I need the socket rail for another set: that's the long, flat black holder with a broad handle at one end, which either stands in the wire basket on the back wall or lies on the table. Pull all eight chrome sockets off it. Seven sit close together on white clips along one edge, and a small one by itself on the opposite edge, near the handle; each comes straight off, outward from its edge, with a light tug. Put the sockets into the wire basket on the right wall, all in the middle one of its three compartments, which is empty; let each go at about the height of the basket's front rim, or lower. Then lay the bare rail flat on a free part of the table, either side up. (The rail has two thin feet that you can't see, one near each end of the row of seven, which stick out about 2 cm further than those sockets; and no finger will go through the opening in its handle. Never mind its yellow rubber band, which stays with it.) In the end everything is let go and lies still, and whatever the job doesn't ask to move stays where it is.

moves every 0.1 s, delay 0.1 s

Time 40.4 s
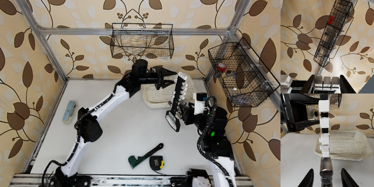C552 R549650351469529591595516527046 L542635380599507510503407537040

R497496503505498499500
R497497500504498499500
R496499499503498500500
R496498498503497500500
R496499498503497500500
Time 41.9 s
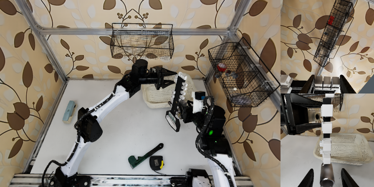C552 R549649352468526591595514529025 L542635380599507510503407537040

R503498493500501500475
R505497488500501500482
R510493479499501500482
R512490472499501500482 L499500502
R520482480496506501490 L496500506
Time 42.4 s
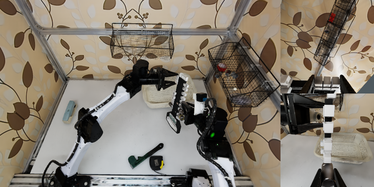C552 R551648347468526591595514529019 L543635378599507508504407538040

R524475492493511501490 L494500508
R531469516488518503490 L498500503
R540472535483524505490 L503500496
R550475546481532506490 L505500493
R554475548481536507490 L505500493
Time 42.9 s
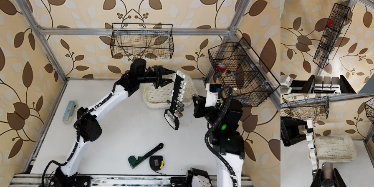C552 R563633355487534593598517508019 L540635383599507512502407537040

R553475543484538506490 L505500493
R553474539486539505490 L504500494
R551476535489539504490 L503500496
R550481533491539504490
R549490529492538503490
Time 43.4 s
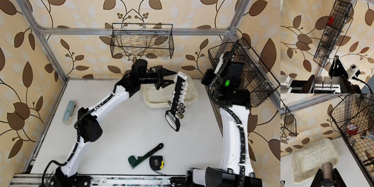C552 R580621377521548585592521465019 L541635381599507510503407537040

R547493526493537502490
R544500520495533501490
R541505516496530500490
R537516510494524500490
R536519509495521499490
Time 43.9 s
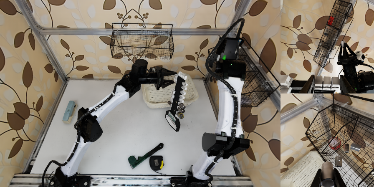C552 R594619390548552571575519436019 L541635381599507510503407537040

R533523508494517499490
R534522508495516499490
R528515507497513499490
R522510504498511499490 L500502500
R514505499498508499490 L500502500
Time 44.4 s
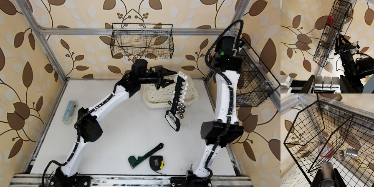C552 R603627396556555562566515426019 L541635381599507510503407537040

R510501496499507499490 L500502500
R508501494499506499490
R508502495499506499490 L500502500
R508502495499506499490 L500502500
R508502495499506499490
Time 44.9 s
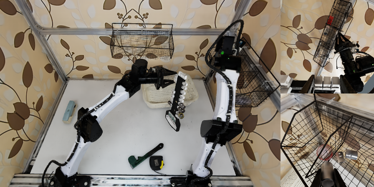C552 R604627396558555561564515425019 L541635381599507510503407537040

R506502496499504499490
R505502498499503499490
R503501499
hold
hold
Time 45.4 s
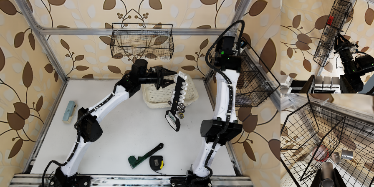C552 R606628394561555557561514422019 L541635380599507510503407537040

L500502500
hold
L500502500
R492493495501497501528
R485488490502495501528
R472479480504489501523
R460469469506485502500
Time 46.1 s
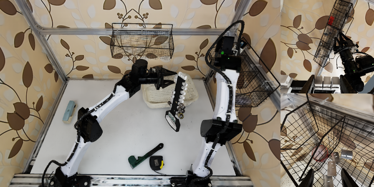C552 R605628393560556557562513422046 L541636381599507510503407537040

R451466462508477503500
R449467461510472503500
R451486460508468502500
R450498463508465502500
R447509464509462500500
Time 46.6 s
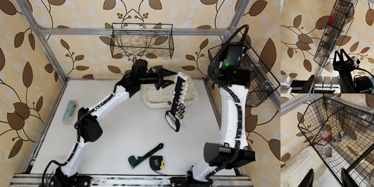C552 R589622374539555574579520443046 L541636381599507510503407537040

R445511463512461499500
R443515461515460498500
R441516459517460496500
R440521460519460495500
R440525461520460493500
